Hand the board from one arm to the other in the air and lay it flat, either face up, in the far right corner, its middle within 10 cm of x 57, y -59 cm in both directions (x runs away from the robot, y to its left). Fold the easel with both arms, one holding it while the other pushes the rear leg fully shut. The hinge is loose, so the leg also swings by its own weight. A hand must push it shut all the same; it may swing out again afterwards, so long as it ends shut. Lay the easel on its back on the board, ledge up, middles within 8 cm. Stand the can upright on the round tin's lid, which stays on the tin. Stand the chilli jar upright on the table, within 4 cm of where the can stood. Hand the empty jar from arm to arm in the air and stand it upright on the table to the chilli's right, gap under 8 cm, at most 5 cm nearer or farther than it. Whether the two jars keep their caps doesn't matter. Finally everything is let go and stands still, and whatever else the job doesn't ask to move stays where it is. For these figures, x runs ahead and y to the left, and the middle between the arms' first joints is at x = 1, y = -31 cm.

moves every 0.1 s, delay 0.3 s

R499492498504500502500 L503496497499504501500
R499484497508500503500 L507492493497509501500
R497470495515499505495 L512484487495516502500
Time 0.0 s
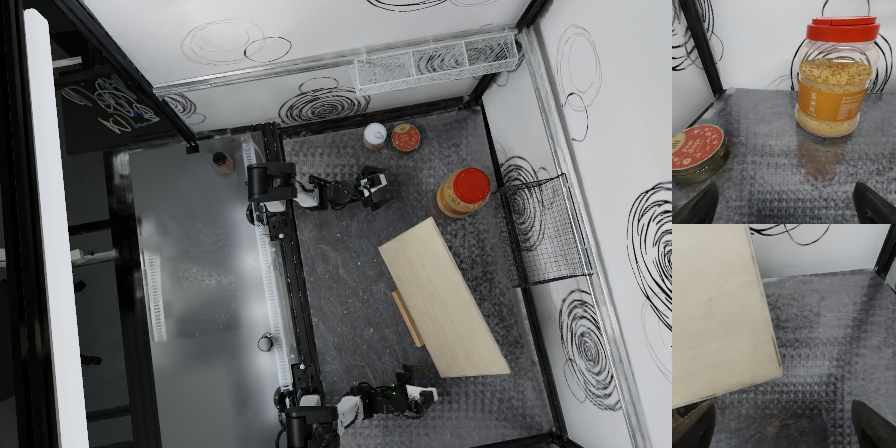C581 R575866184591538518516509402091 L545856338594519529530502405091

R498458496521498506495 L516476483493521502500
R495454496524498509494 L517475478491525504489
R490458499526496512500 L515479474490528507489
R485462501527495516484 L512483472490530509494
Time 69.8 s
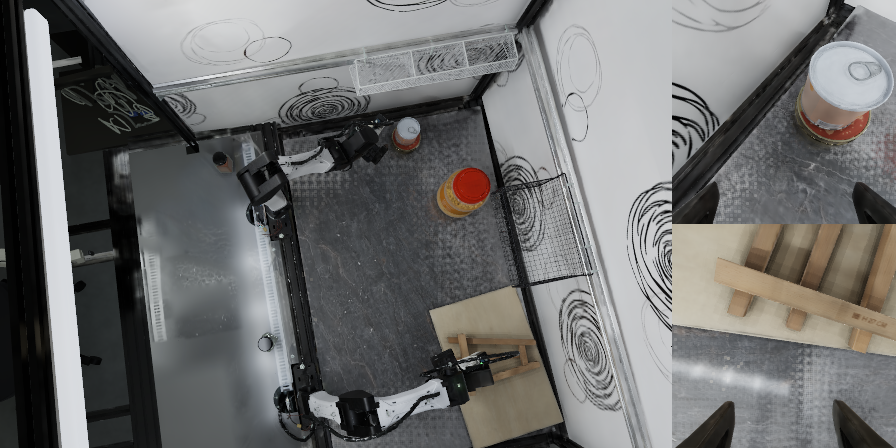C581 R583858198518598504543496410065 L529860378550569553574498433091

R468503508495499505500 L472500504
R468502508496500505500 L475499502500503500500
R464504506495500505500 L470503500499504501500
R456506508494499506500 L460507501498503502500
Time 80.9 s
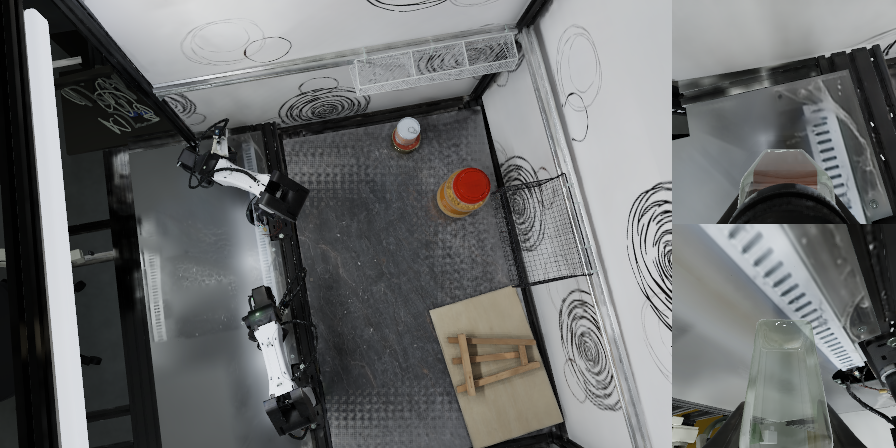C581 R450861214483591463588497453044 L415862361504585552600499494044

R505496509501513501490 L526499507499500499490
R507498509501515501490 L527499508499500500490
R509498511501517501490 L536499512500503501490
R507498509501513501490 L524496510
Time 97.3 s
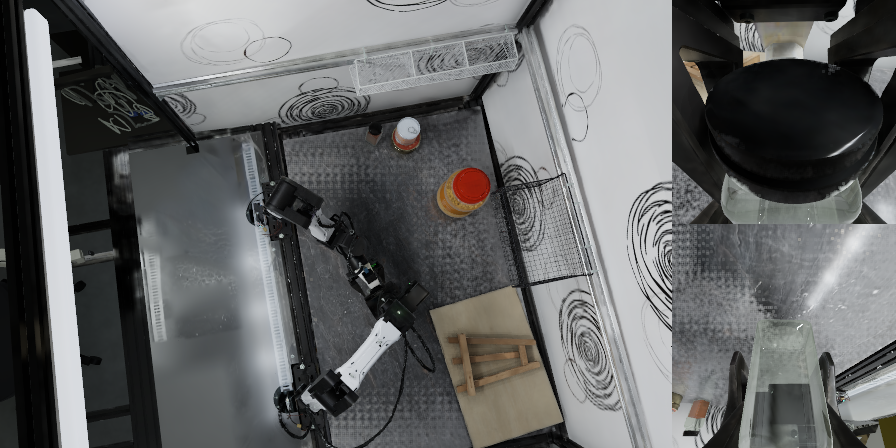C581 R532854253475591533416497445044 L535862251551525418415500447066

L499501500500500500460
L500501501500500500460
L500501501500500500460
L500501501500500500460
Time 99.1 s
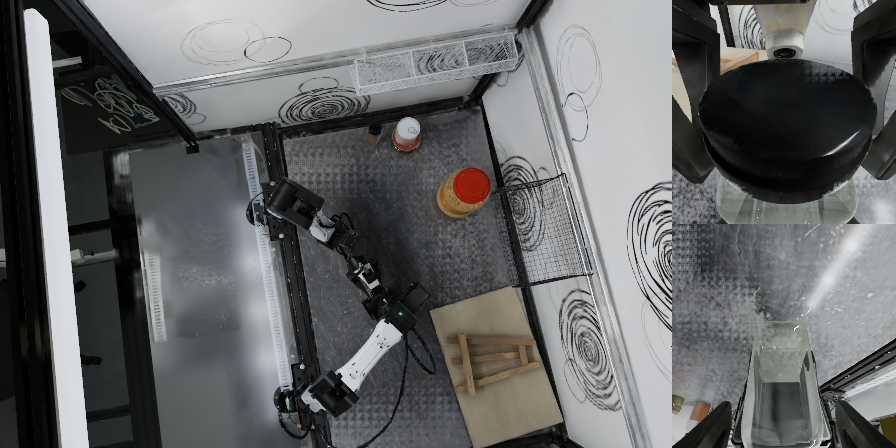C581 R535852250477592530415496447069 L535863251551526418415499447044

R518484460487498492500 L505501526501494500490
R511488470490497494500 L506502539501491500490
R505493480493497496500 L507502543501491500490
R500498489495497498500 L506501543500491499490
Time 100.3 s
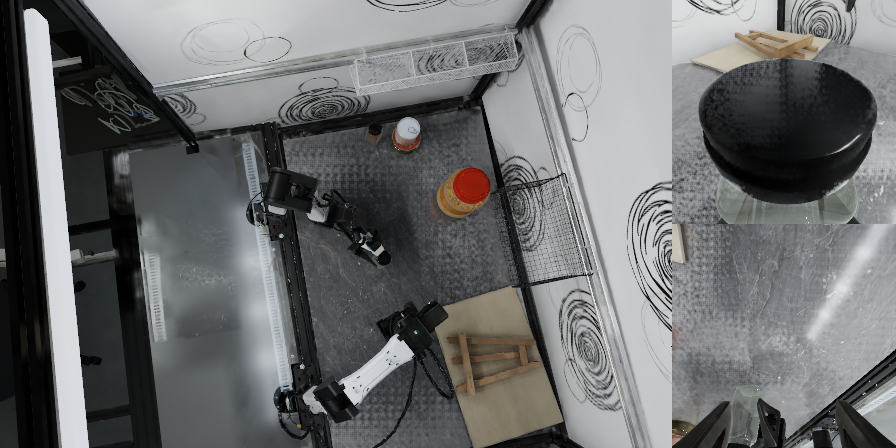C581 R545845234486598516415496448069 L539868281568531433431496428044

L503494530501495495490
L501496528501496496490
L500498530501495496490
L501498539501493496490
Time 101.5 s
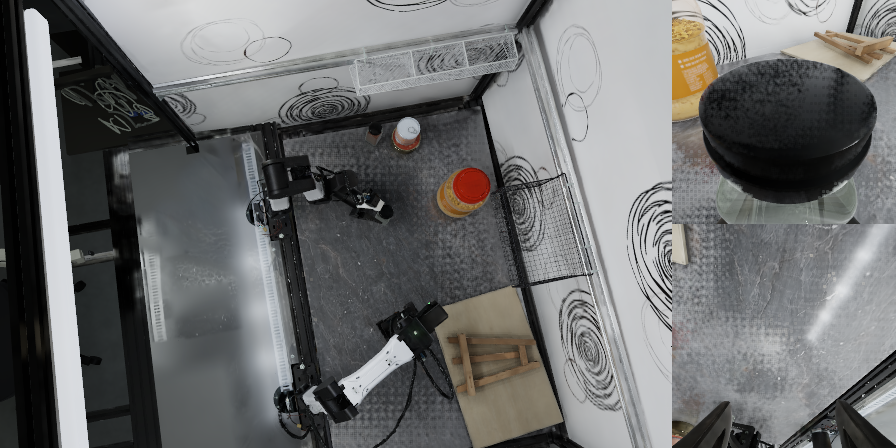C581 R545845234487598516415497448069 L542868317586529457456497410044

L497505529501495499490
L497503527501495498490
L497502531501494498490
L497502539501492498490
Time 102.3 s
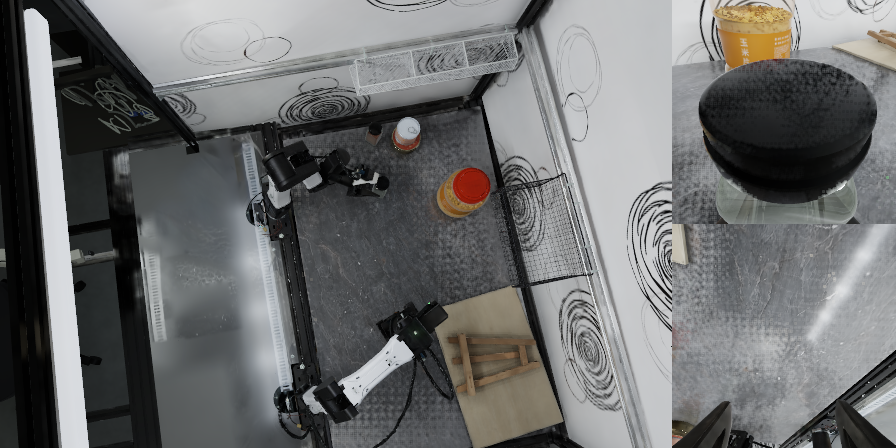C581 R545845234487598516415497448069 L539871340593529476476496403043

L498502531501494498490
L498505524501496498490
L499507519502498498490
L499508519502498498490
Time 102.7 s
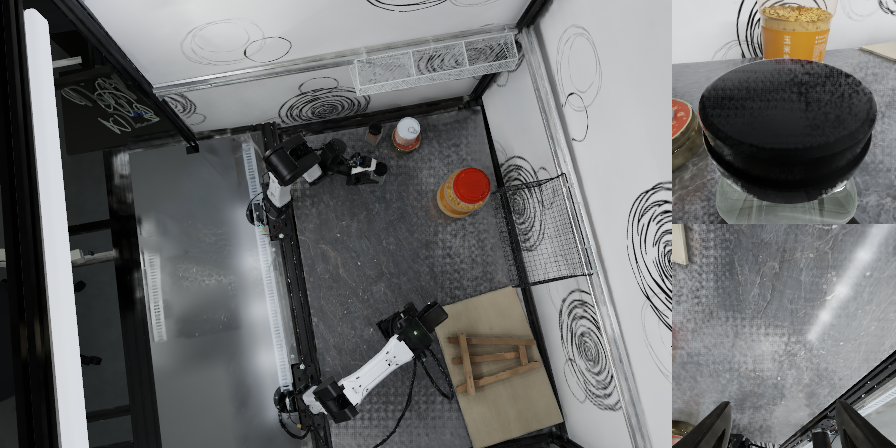C581 R545845234487598516415497448069 L537872352595529486486496401043

L499505519502498498490
L500501512503499497490
L501503506503501497490
L502506501502502498490
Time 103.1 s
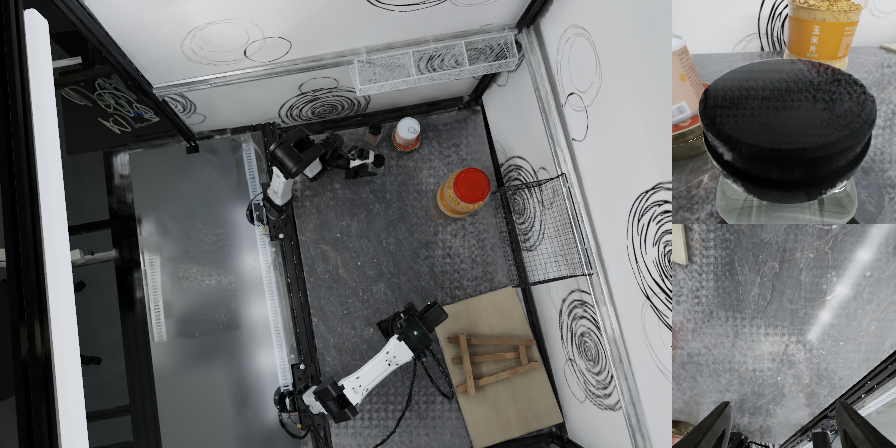C581 R545845234487598516415497448069 L536876357595529490491495400043

L502508501502502498490
L502507501502502498490
L502506501503502498490
L502506501502502498490
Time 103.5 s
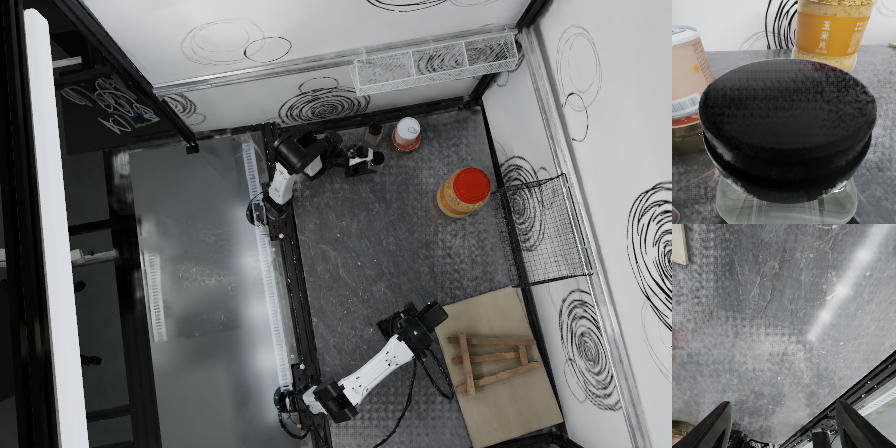C581 R545845234487598516415497448069 L536878359595529491492495400043

L502504501502502498490
L501503501
L500503500
L499503500
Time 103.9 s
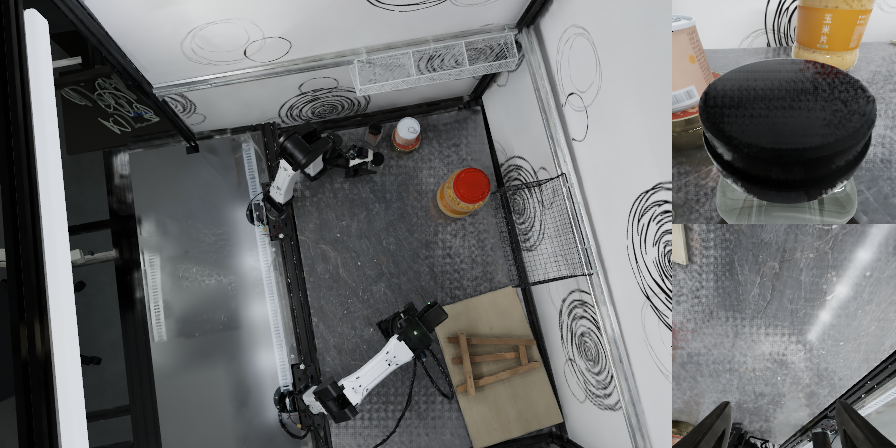C581 R545845234487598516415497448069 L536879359596528491492497400043

L500503499
L500503499
L500503499
L499503499
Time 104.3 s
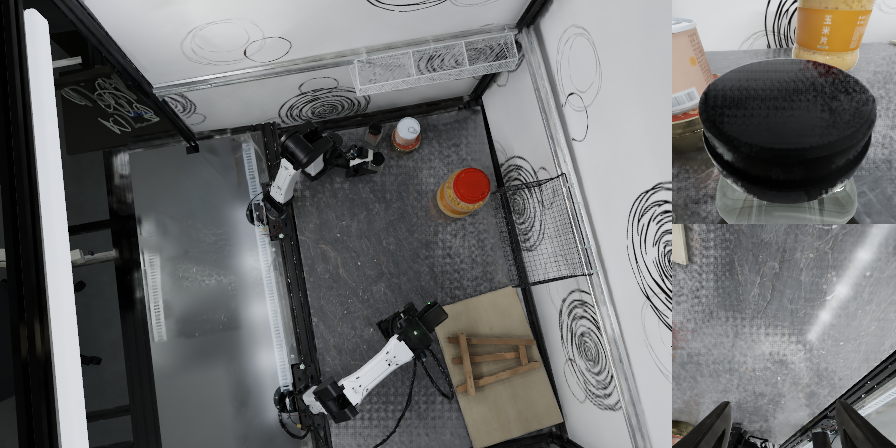C581 R545845234487598516415497448069 L536879359596527491492497400043

L499503499
L499503499
L499503499
L499503500
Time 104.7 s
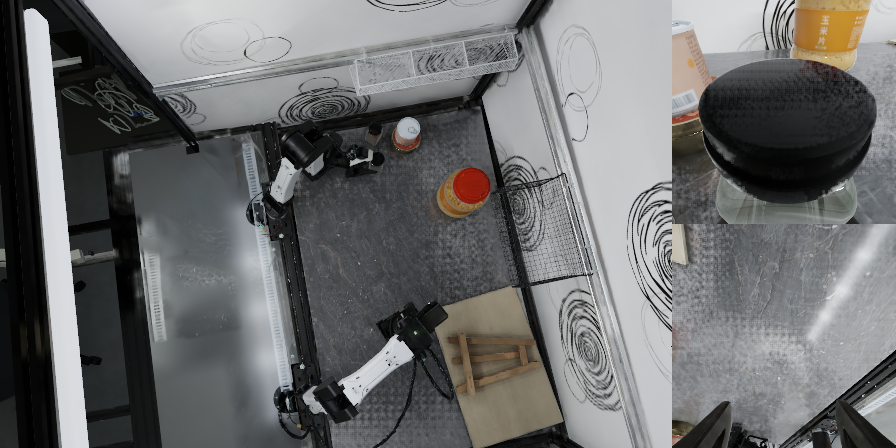C581 R545845234487598516415497448069 L536879359596527490490499400043

L499503500
L499503500
L499503500499499501526
L499503500499499501526
L499503500499499501523
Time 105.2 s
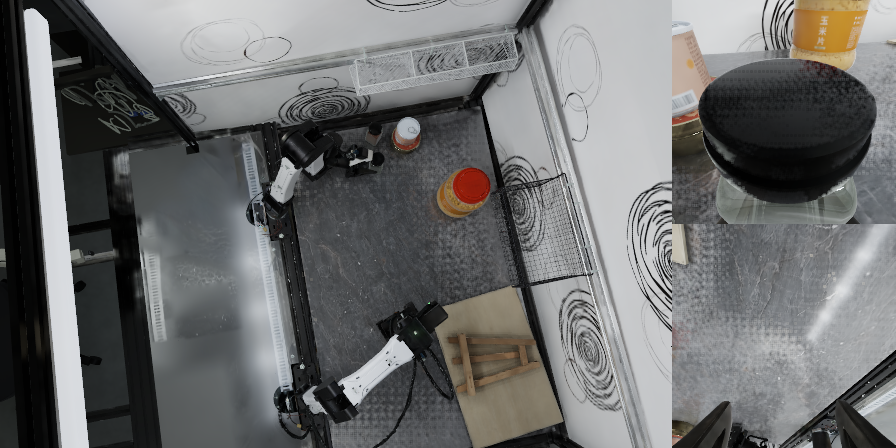C581 R545845234487598516415497448069 L536879359596526490490499401043

hold
hold
hold
L493494501
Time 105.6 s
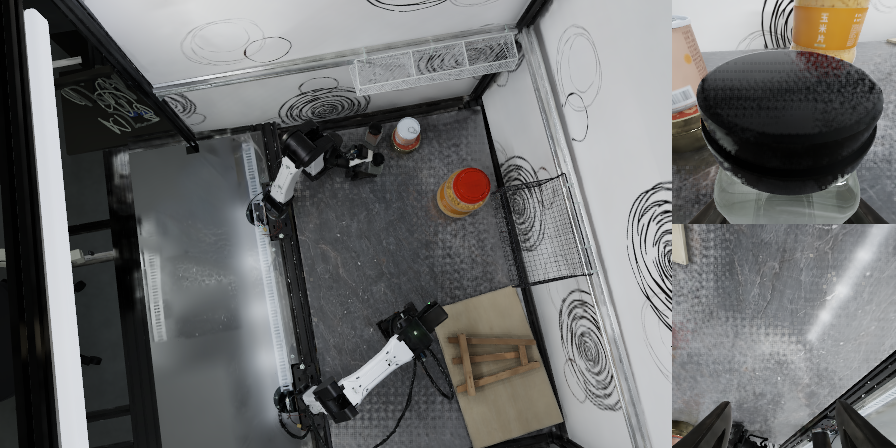C581 R545845234487598516415497448069 L536880359596527490490498401068

L486488501
L477479502
L473472501
L474474498501503499500
L477481493499505500500
L485493490498506502500
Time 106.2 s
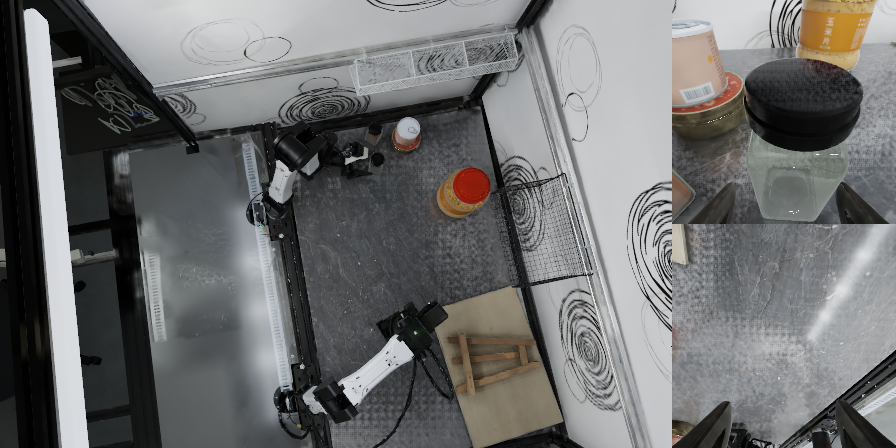C581 R545845234487598516415497448069 L530875362596527495495498400068

L492500489497506502500
L497503489497505502500
L498501491498504500500
L499499494500503499500
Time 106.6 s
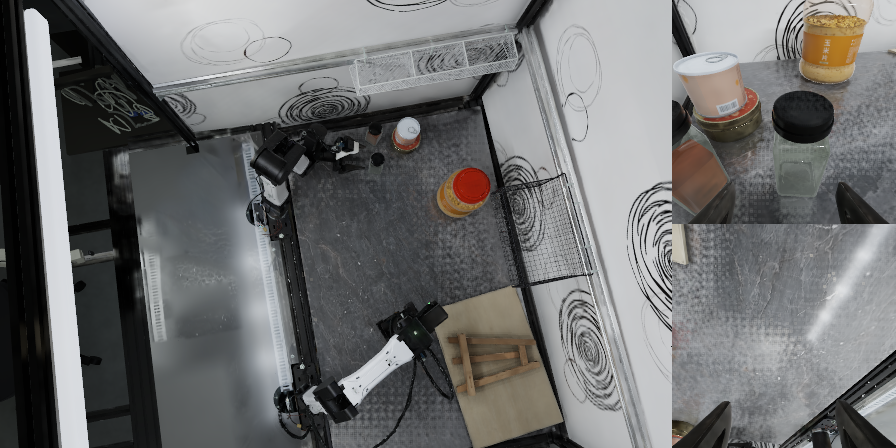C581 R545845234487598516415497448069 L525870362596527494494499400068

L500497495501503499500
L500497496
L500497497
L500497499
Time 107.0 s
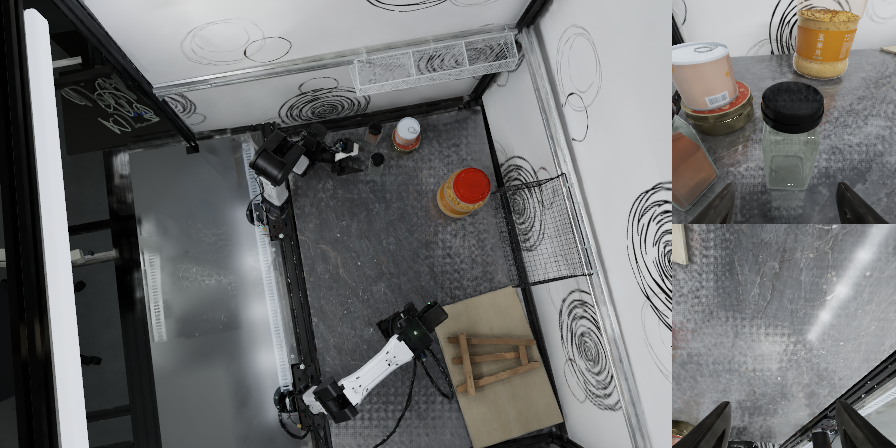C581 R545845234487598516415497448069 L524871361596528491492497400068

hold
hold
hold
hold
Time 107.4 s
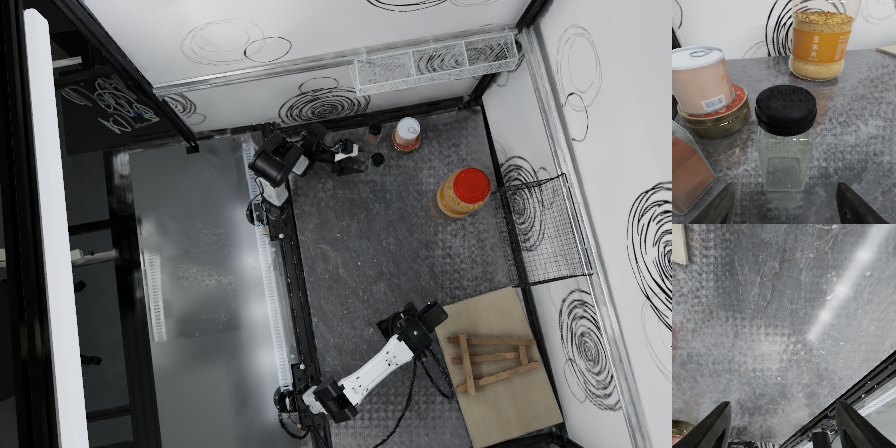C581 R545845234487598516415497448069 L524870360596527490490498400068

hold
hold
hold
hold
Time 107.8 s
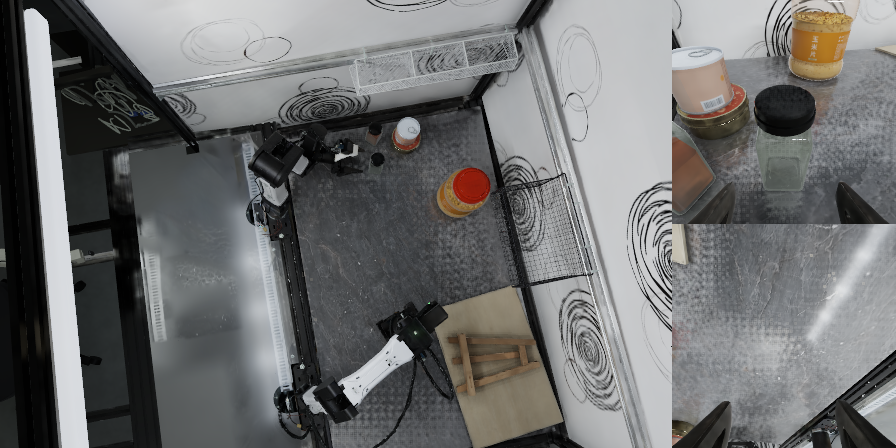C581 R545845234487598516415497448069 L524870360596527490490498400068

hold
hold
hold
hold
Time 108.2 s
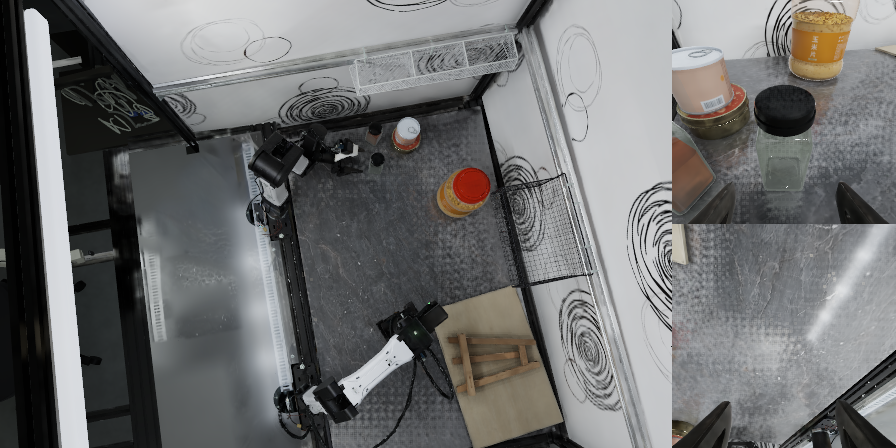C581 R545845234487598516415497448069 L524870360596527490490498400068

hold
hold
hold
hold
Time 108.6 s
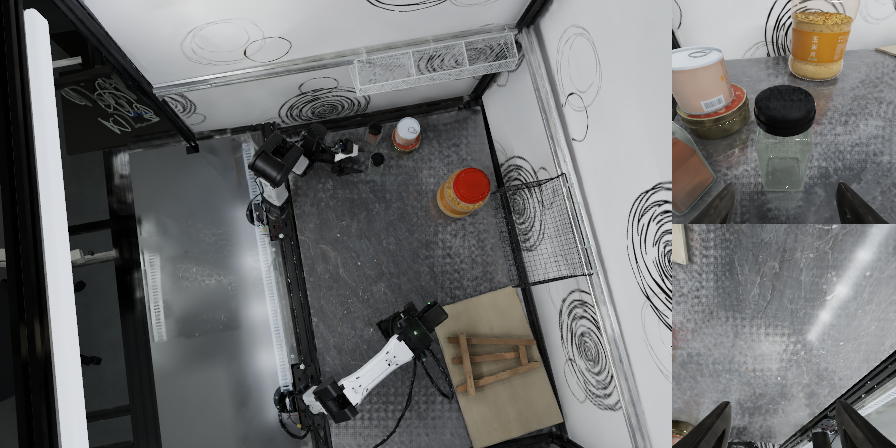C581 R545845234487598516415497448069 L524870360596527490490498400068

done
